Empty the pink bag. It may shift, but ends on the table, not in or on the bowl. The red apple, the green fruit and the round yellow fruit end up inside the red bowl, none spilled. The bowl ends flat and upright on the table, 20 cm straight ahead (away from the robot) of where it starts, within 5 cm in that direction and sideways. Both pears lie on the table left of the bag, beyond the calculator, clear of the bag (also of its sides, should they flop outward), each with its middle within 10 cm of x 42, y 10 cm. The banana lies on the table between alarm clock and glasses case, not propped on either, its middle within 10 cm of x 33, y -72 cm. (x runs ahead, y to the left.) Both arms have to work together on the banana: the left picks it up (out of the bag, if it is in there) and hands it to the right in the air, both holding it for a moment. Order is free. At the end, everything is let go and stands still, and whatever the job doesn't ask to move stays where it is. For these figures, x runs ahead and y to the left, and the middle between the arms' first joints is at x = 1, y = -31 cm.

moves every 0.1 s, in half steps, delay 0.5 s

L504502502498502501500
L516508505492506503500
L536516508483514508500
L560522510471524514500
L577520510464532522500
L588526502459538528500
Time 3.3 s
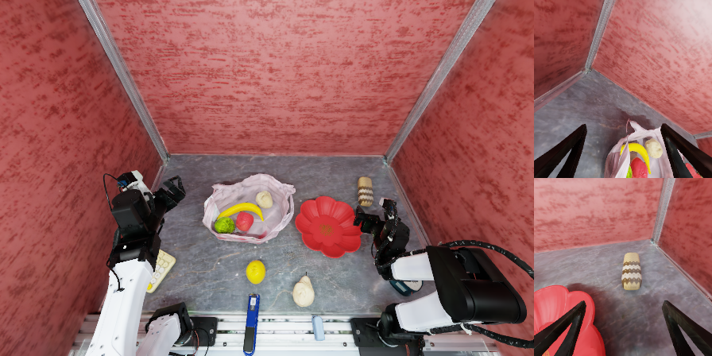C551 R604675359511527596599502488095 L426633349492529595581447523096

L596540486451544534500
L600548470445548541500
L600550453443554545500
L593546441444556549500
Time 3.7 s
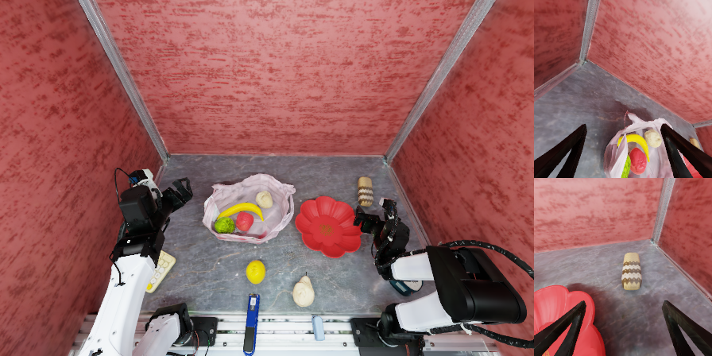C551 R604675359511527596599502488095 L433636351500537593584450520096

L582544426447558549500
L570538420450558550500
L554534418455554546500
L537526423462548543500
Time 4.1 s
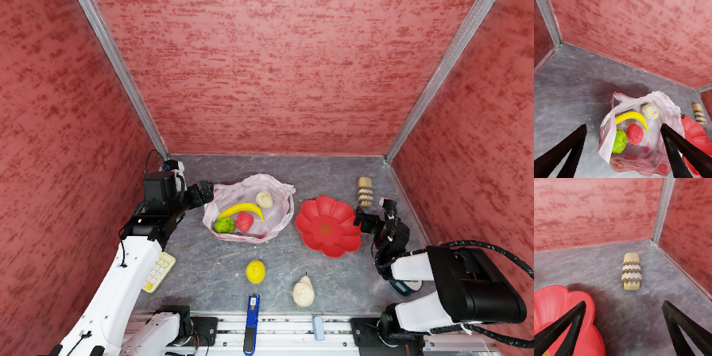C551 R604675359511527596599502488095 L451640352515557581594466506096

L521520432469538535500
L507514450478526527500
L496508468486516518500
L491506482491508512500
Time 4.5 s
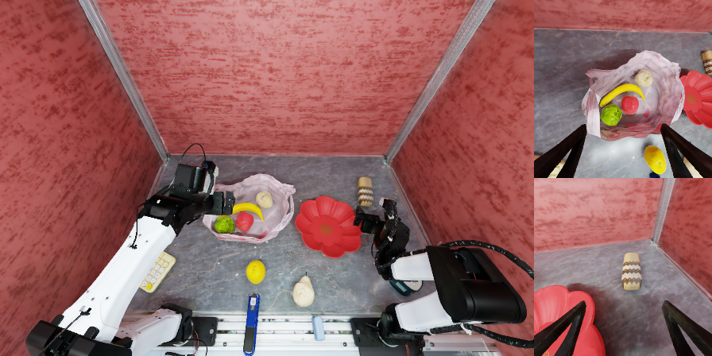C551 R604675359511527596599502488095 L468644344523578558597486481096

L494500489494504509500
L495498494498504507500
L496496495499502506500
L496498495
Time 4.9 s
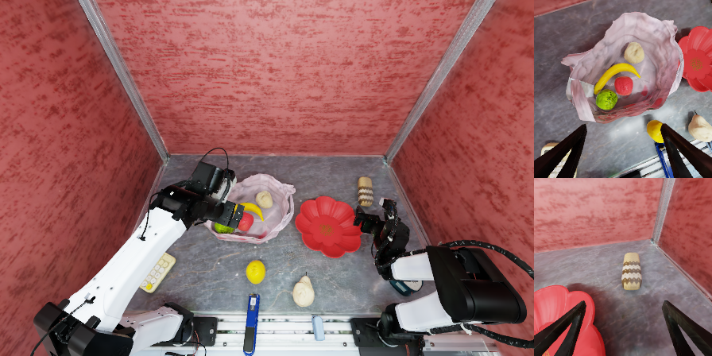C551 R604675359511527596599502488095 L473647336521587544594495465096

L498498497
hold
hold
hold
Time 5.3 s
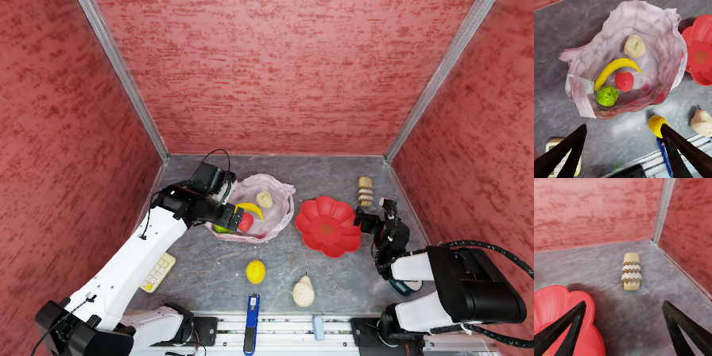C551 R604675359511527596599502488095 L473648334519589541593497463096

hold
hold
R503482498496502501500 L508516514494506502494
R506464495491502502500 L514534529491512504494
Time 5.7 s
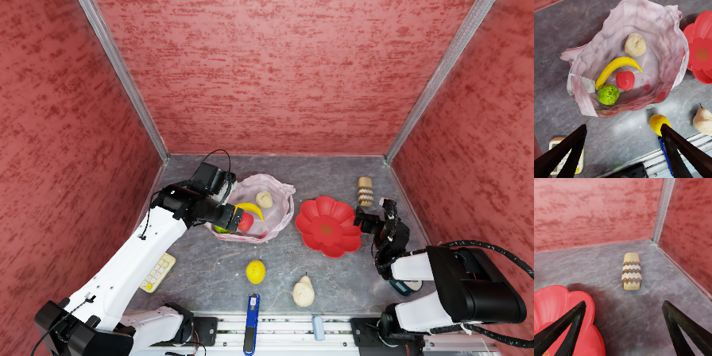C551 R604675359511527596599502488095 L472647334518590540593499462096

R521458484479506506500 L522552543486518508500
R534464479468508507500 L524560549485522506500
R547496465450510510500 L528556554488524504500
R545524454440508513500 L529552556490524503500
R542538446435508513500 L529552556491524502500
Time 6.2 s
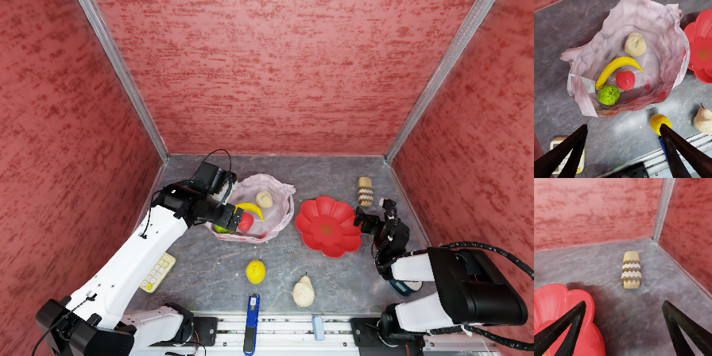C551 R604675358511529595599502488095 L473648335517591539592500461092

R537534443435506513500 L529554556490524503500
R536524441438504514500 L522562546488524504500
R534512442444504512500 L517564537488524504500
R520510453457502509500 L511548522491518502500
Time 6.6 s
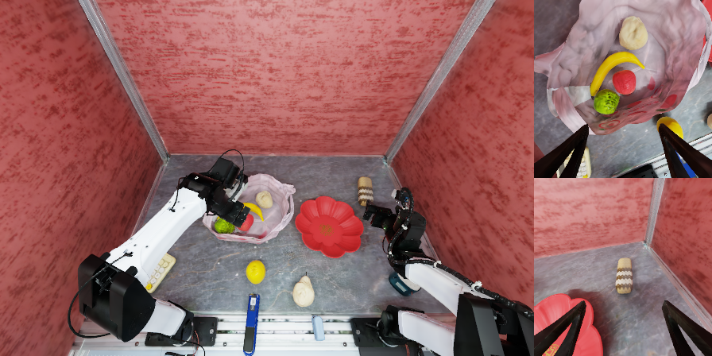C551 R611664356515536592598503482095 L476659342514595527587501451091

R515514456460500510500 L507542512496510498500
R513516460462500509500 L504538509499504496500
R521506464466502508500 L504542505501502494500
R515500474475500506500 L500548497496500495500
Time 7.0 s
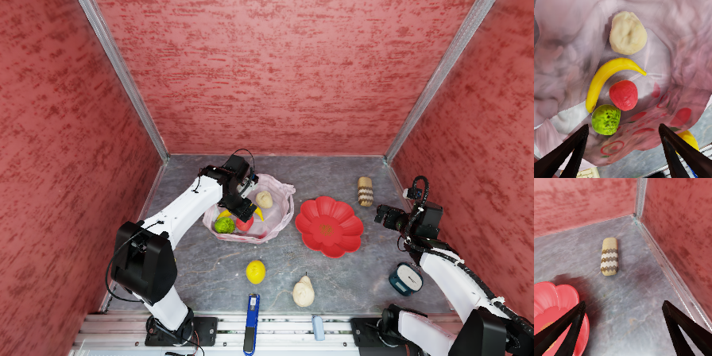C551 R619665350518561577597504475095 L480669350512597519581501441091

R514498475476500505500 L499538496495500496500
R510498477479500506500 L500526497495500496500
R511496482481500504500 L499518496495500496500
R511494482482500503500 L498518494495498496500
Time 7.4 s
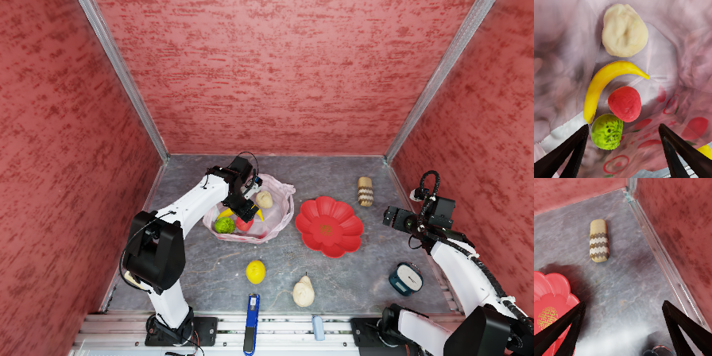C551 R623666345517575564596503472095 L482674352512598517577502436091

R512494483482500503500 L498518494495498496500
R514494482482500503500 L497518492495498496500
R512494486487500502500 L497516492493498498500
R506494488491498502500 L495512494
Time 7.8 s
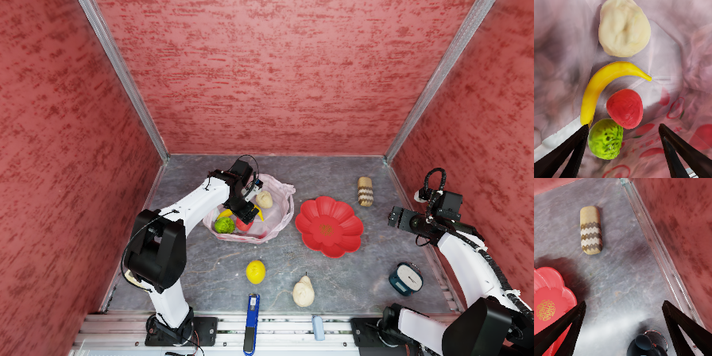C551 R625666342516582555595502470095 L482677353512598517577502436091

R501496492 L498506497
R502494496
R503492500
R503490500
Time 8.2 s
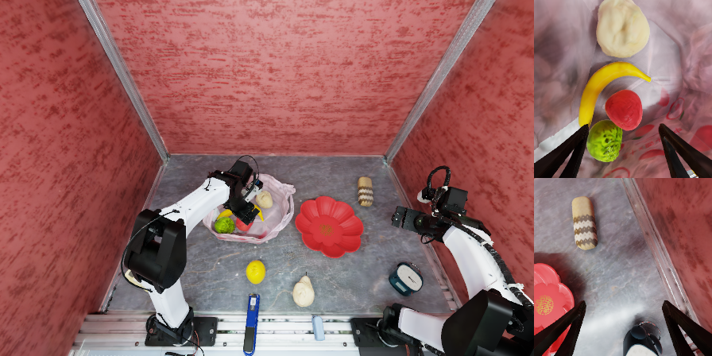C551 R627666340515586549595501468095 L482679352513598517576501436091

R501492502
R500496500
hold
hold
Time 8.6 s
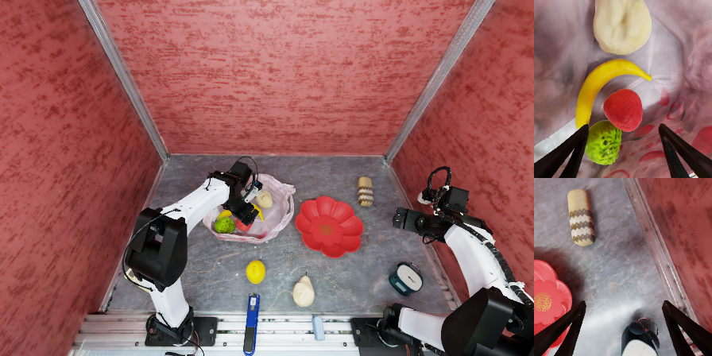C551 R628666338515587546595501469095 L482680352513598515577499436091

hold
hold
hold
L501522502
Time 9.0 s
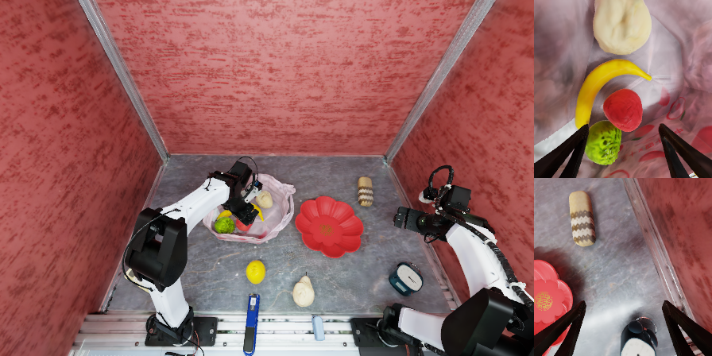C551 R628665339514587546595501469095 L482680352513598515577499436091

L502538506
L504540509
L508540514
L508532517506500498500
L506528515506500498500
L508526514506500498500
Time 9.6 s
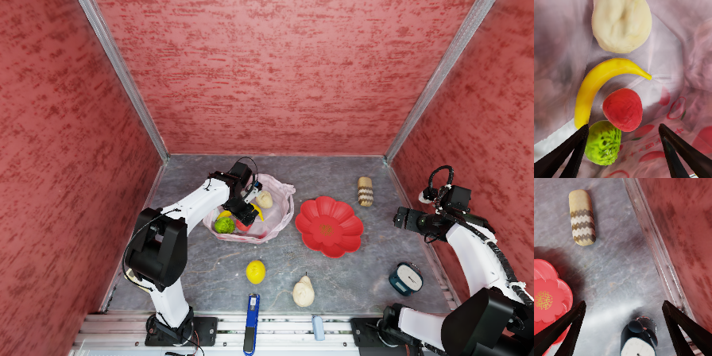C551 R628665338514588546595501469095 L482681351513598514577499436091

L508520514506500498500
L507518512
L507518512
L506520511
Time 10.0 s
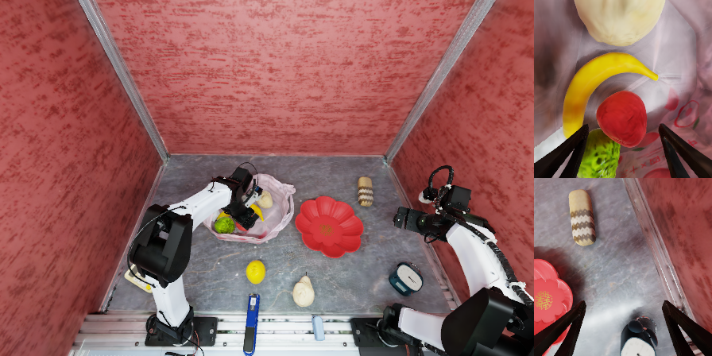C551 R628665338514588546595501469095 L482687351512598513577498436091

L504520509
L504514509503500498495
L506508511503500498495
L506504511503500498490
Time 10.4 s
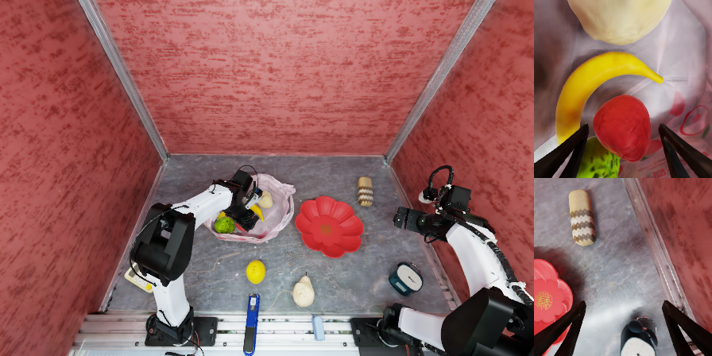C551 R628665338514588546595501469095 L482691352513598514577499436091

L504504509502500499490
L504502509502500499490
L504502509502500499490
L504500509503500498490
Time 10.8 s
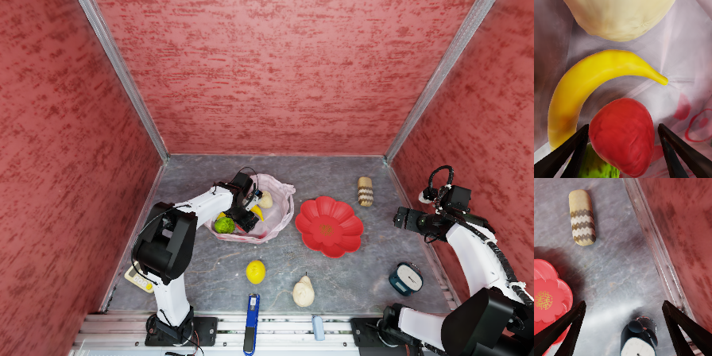C551 R628665338514588546595501469095 L482693352513598514577499436088

L504496509504500499490
L503496508504500499490
L502496506503500500490
L502496503502500499490
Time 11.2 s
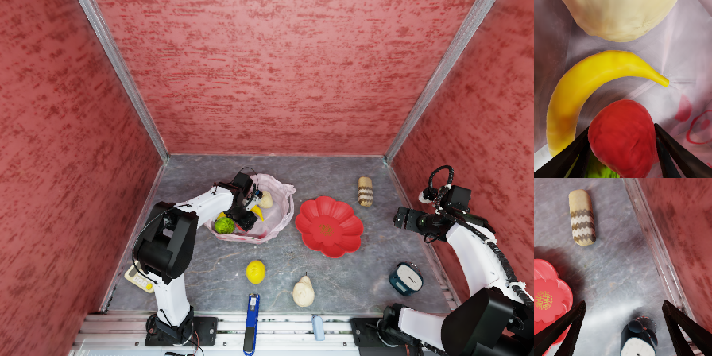C551 R628665338514588546595501469095 L482693352513598514577499436076

L501496502500500500495
L501498502500500500495
L501496502500500500495
L501498502500500500505
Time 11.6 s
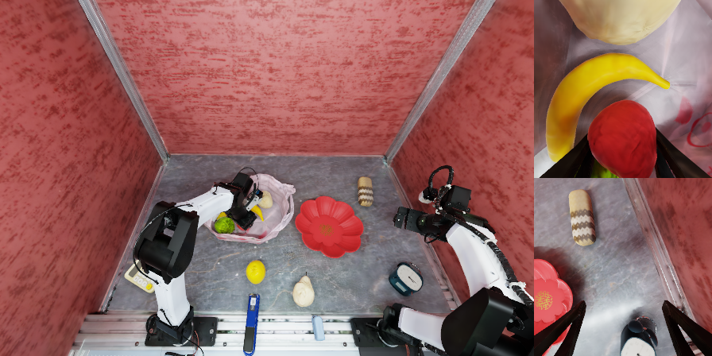C551 R628665338514588546595501469095 L482694352513598514577499436063

L501472502
L500448500
L499416498
L497394492
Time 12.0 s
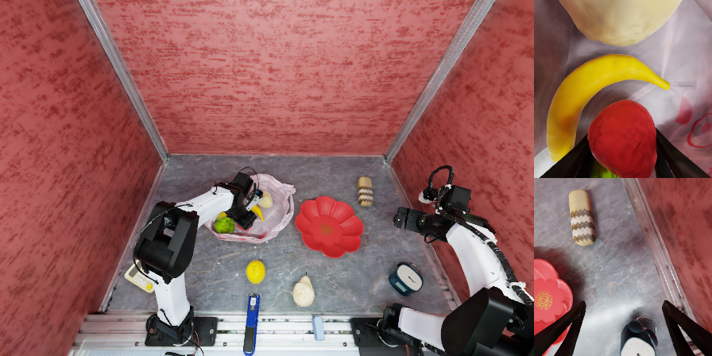C551 R628665338514588546595501469095 L482694353514598515577499436063

L494378485
L493368480
L491372474
L489380471
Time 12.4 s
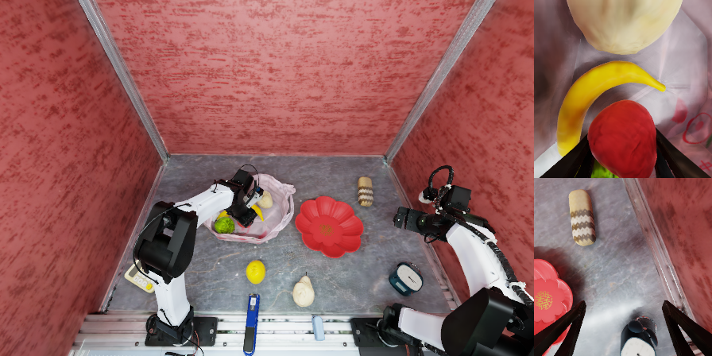C551 R628665338514588546595501469095 L483690354514598515577499436063

L488402467494500502500
L488420467492500503500
L488452467492500503500
L489472471494500502500
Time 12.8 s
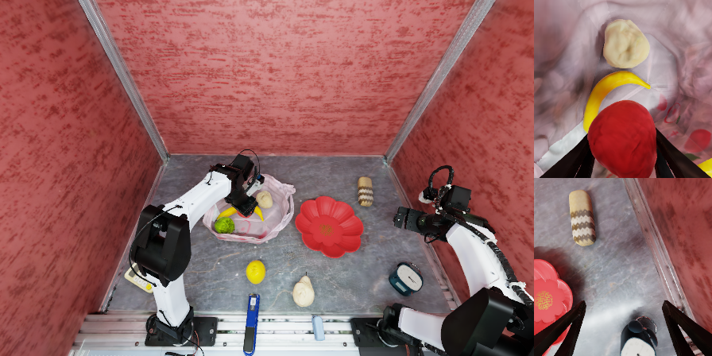C551 R628665338514588546595501469095 L484673357514597517577500436063

L492490476494500502500
L494490482
L495490486
L496488488
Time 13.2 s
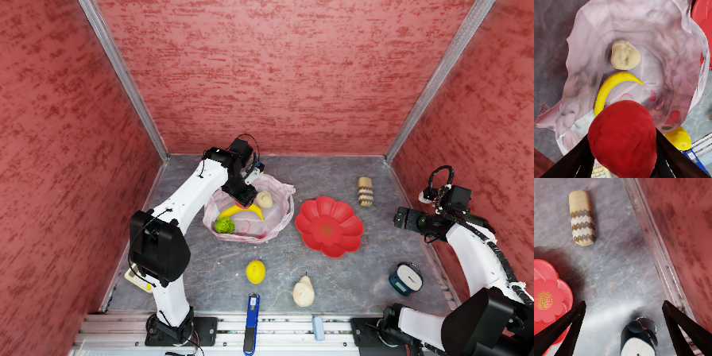C551 R628665338514588546595501469095 L484660357515597518577500436063

L497488490
L497488492
L499490496
L500492497
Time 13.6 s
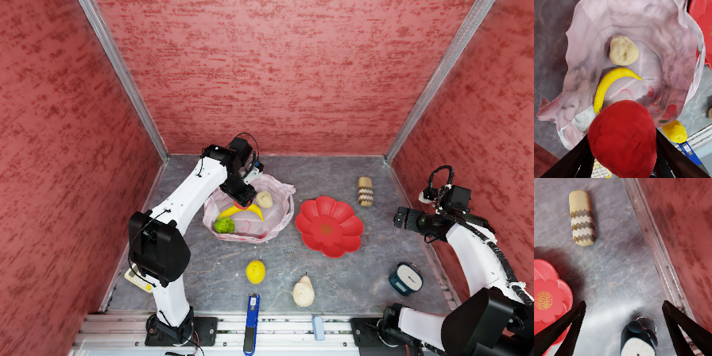C551 R628665338514588546595501469095 L483658355514598515577499436063

L499498498
hold
hold
hold
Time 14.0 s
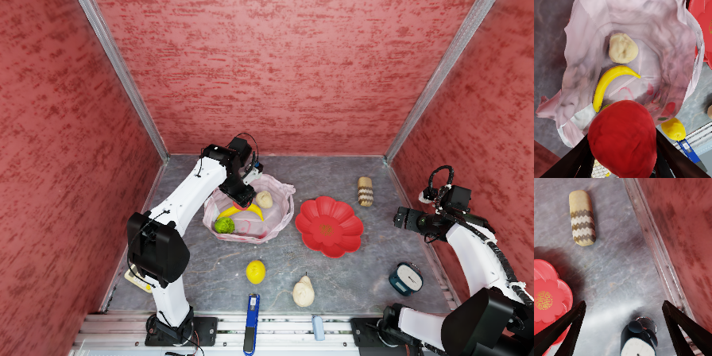C551 R628665338514588546595501469095 L483657353513598515577499436063

L526502501500500497500
L552504499502500496500
L576504501504498492500
L596504506506500488500
L602504514508498487500
L602508519508496487500
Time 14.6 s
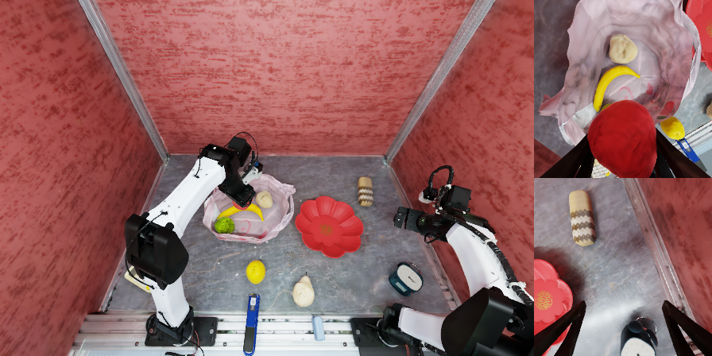C551 R628665338514588546595501469095 L483656353514598515577499436063

L602516519504494489500
L603520518504494489500
L603522518504494489500
L603524518506494488500
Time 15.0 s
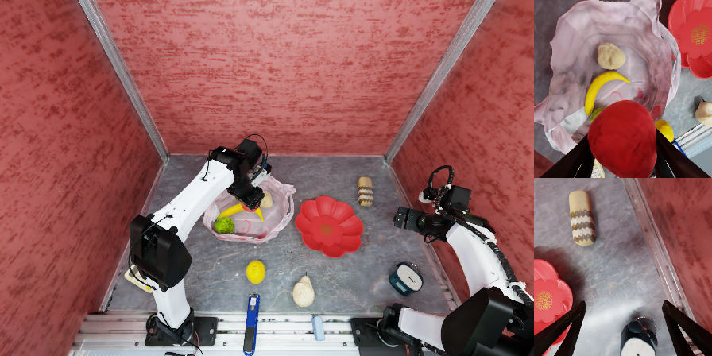C551 R628665338514588546595501469095 L492655351517597516577497436063

L603528518506494488500
L602532519506494488500
L603536521506494488500
L603540521508494487500
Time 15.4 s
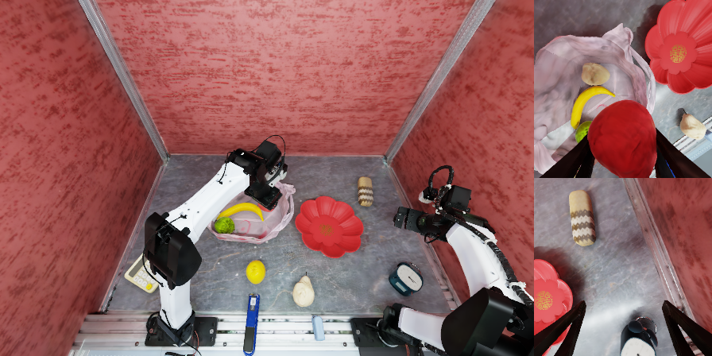C551 R628665338514588546595501469095 L505654351522596519577495436063

L602546519508494487500
L602548519509494488500
L600552520510496487500
L598554522510496487500
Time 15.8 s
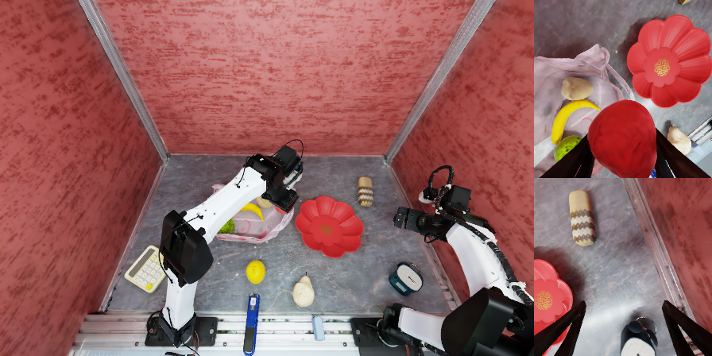C551 R628665338514588546595501469095 L521657351528594521577491437063

L596558521512494486500
L597562523510494487500
L597564523512494486500
L597566520510494487500
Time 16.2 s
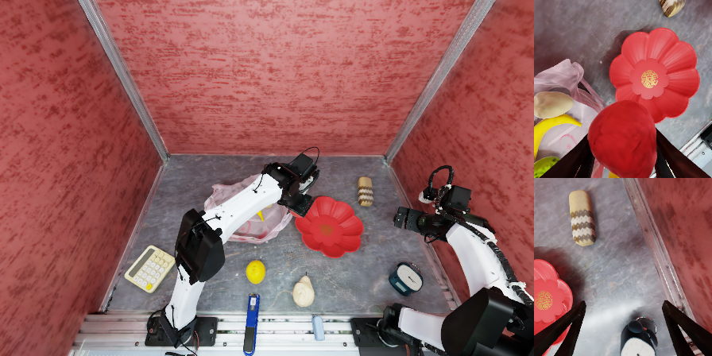C551 R628665338514588546595501469095 L532661351532592522577488438063

L596562521513494488500
L598558522514494485500
L593556521514496485500
L582554519513496488500
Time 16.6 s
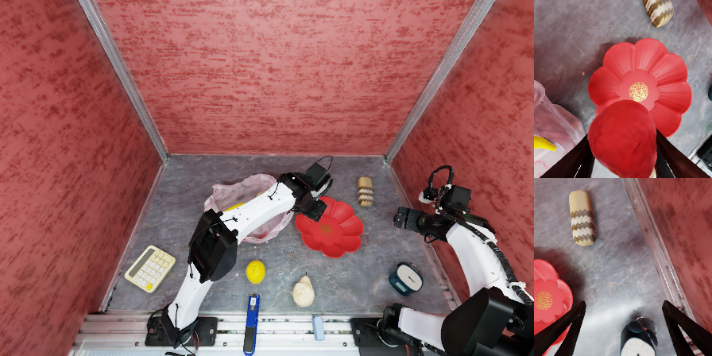C551 R628665338514588546595501469095 L547669351539589525577484438063

L569548519512496489500
L554546519511496492500
L543542518510496493500
L536542518508496494500
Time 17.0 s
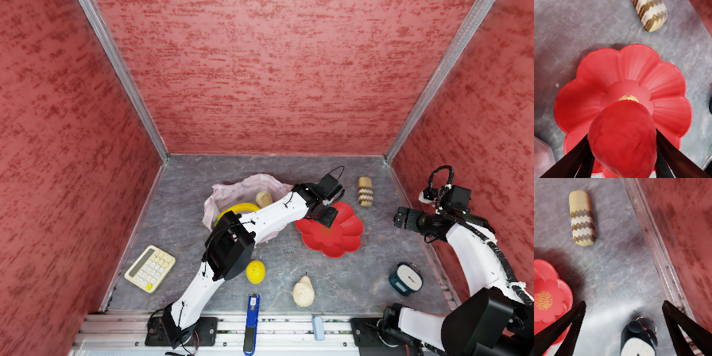C551 R628665338514588546595501469095 L559678351543586527577481439063

L532540516509496496500
L530536513508498497500
L526536511508498497500
L523540508507500500500
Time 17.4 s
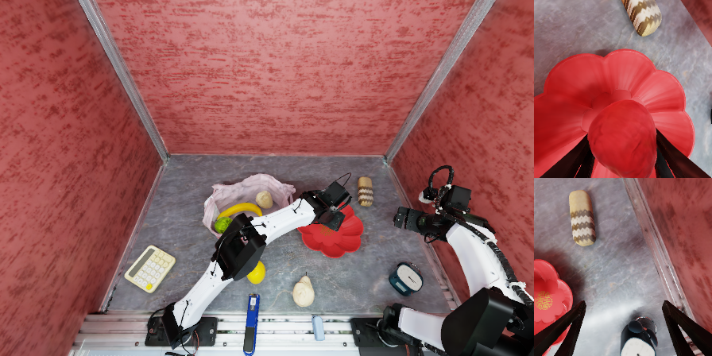C551 R628665338514588546595501469095 L566683351546584529576479439063

L522544509507500500500
L519552506
L516550505504500502519
L512546503504500502519
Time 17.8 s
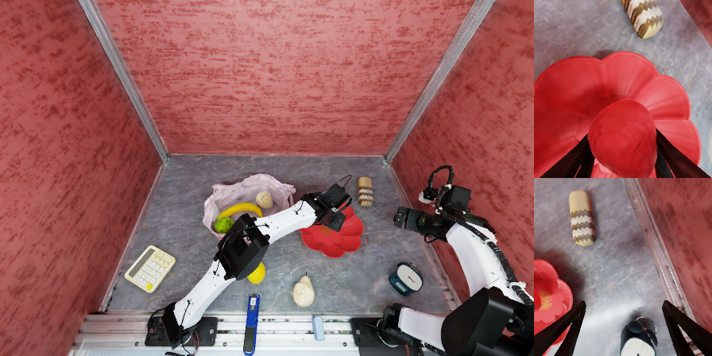C551 R628665338514588546595501469095 L568686353548583530577478440063

L511542502502500503512
L510540500
L510542500
L510542500
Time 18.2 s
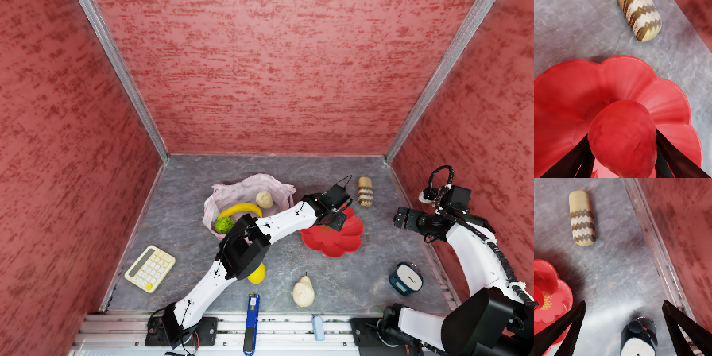C551 R628665338514588546595501469095 L570687353549581532576477439066

L507536500
L507520500
L505498504
L505490506
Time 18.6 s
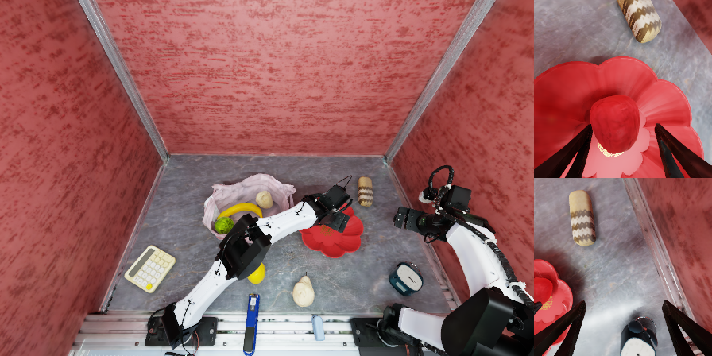C551 R628665338514588546595501469095 L570687354550581532576477439081

L502492506
L501494504
L500494503
L501494502
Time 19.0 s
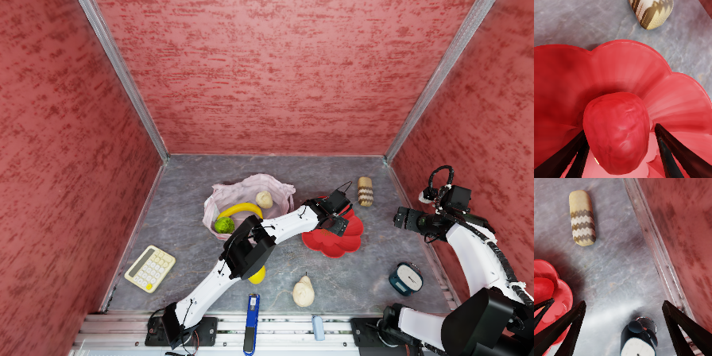C551 R628665338514588546595501469095 L571693353547582531577479439081

L500494503
L500496503
L498498501
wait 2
L492476496
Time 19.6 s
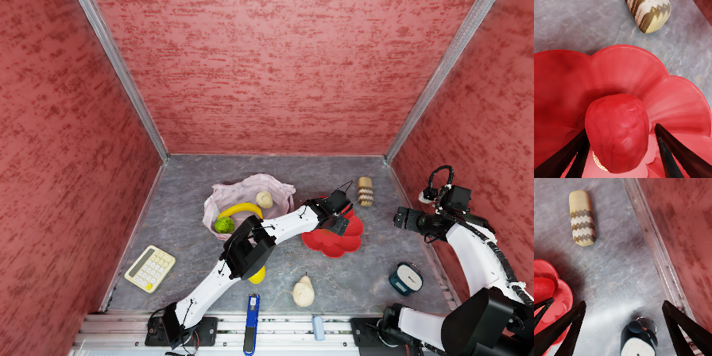C551 R628665338514588546595501469095 L571693354548582532577479439081

L487452490
L476422485501502502500
L468392481501506502500
L458372487504512502495
L450376490504520505495
L436398498503524508490
L419422505500526510490
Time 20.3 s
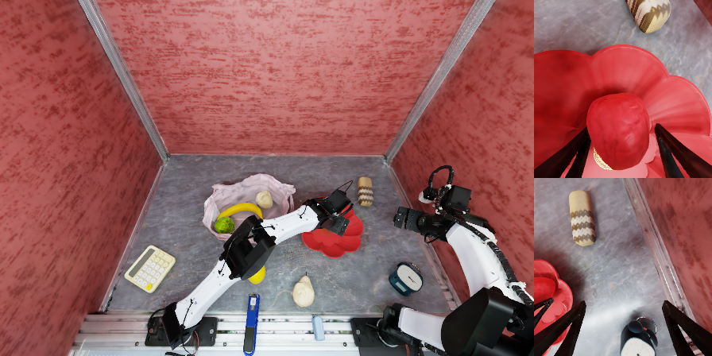C551 R628665338514588546595501469095 L571692353547582532577480439081

L409436508500526513490
L408442504497528512493
L409448498497530512500
L411450494497532512500
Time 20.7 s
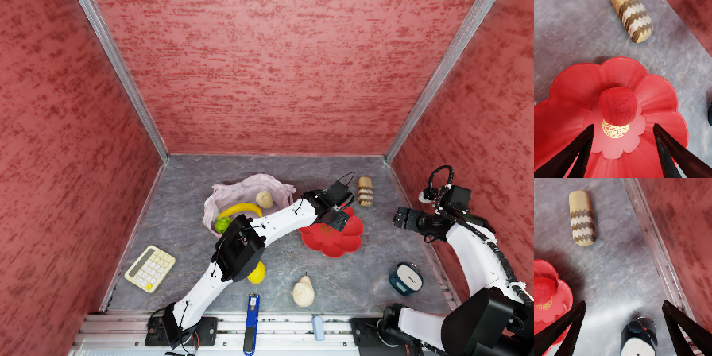C551 R628665338514588546595501469095 L568680351547582531575482436077

L411450494498534511500
L411450494498534511500
L412450496499534508500
L412452496499534508500
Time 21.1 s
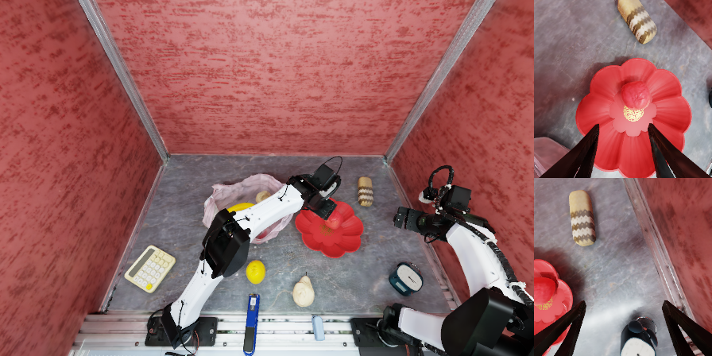C551 R628665338514588546595501469095 L555670356545585528569487428063

L410454497500532507500
L411456494499532506500
L411460494499534506500
L411464494499534506500
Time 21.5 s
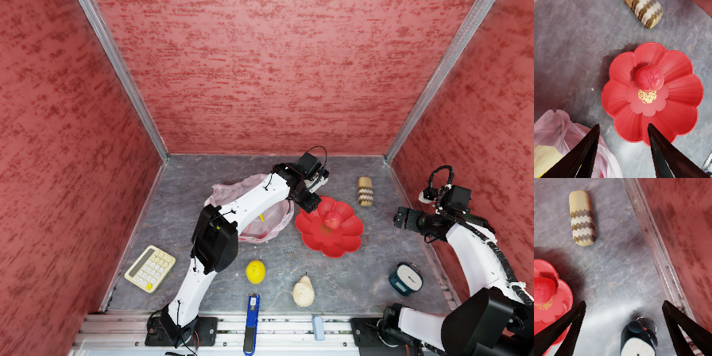C551 R628665338514588546595501469095 L542666359542588521560491421063

L414472494499534506500
L412476493499534506500
L415476493499534506500
L415478493499534506500
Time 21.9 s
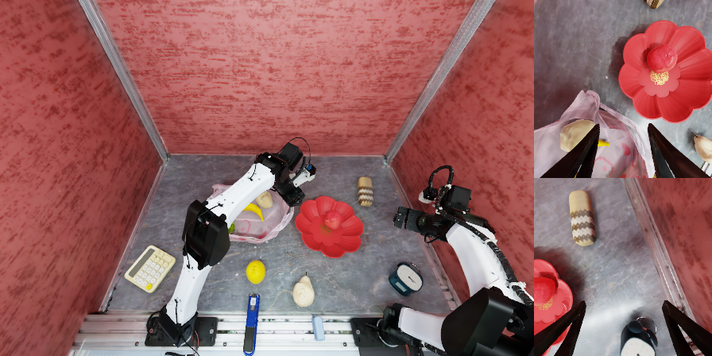C551 R628665338514588546595501469095 L530665362539590517552493415063

L418480494499534506500
L417490492496534505500
L418496491495534506500
L418504494493532508500
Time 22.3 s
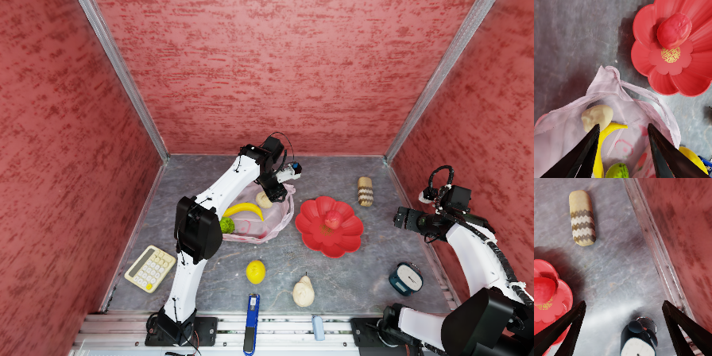C551 R628665338514588546595501469095 L514665366535593511540496408063

L424524492490532507500
L428546491489532508500
L452546483488526507500
L467556479488524507500
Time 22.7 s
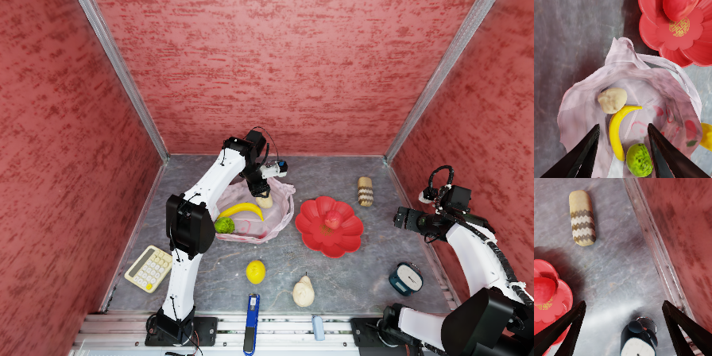C551 R628665338514588546595501469095 L502663369532594510529500404063

L479562476488522507500
L482566479488520507500
L484552485491514504500
L487544490491508502500
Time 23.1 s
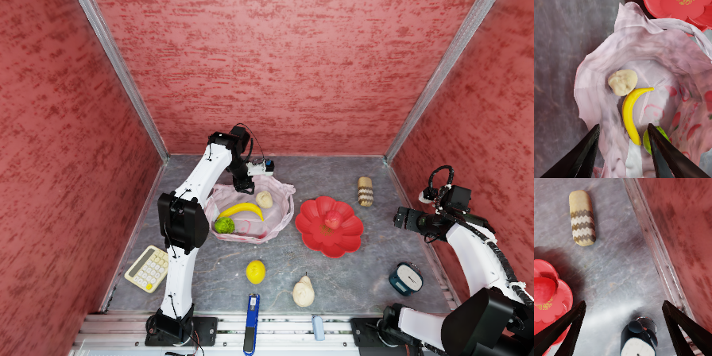C551 R628665338514588546595501469095 L489663373530595509517504402063

L489542488491504502500
L491544484490502500500
L492544483490502500500
L492540483490502500500
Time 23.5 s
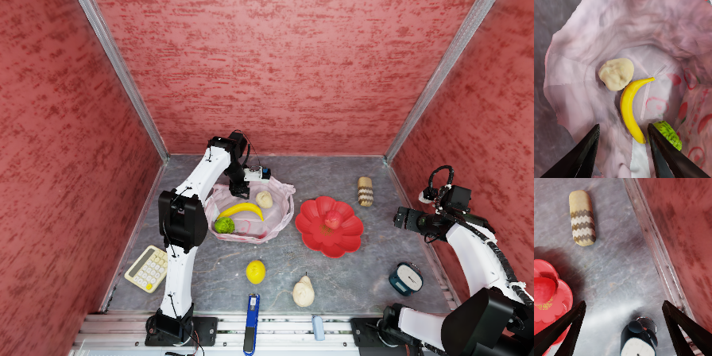C551 R628665338514588546595501469095 L486670371526596504506502400063

L494532485492502499500
L492532483490502500500
L492530483490500500500
L491524482490500500500
